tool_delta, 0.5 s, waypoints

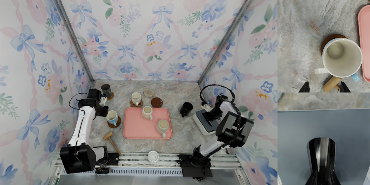R 553 824 402, 8 99 8, 95 -10 28, 20. L -236 716 393, 5 95 32, 99 0 -14, 39. Camera 902, 1 78 63, 100 -1 0

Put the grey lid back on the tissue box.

R499502500499501500505 L500500500500500500501
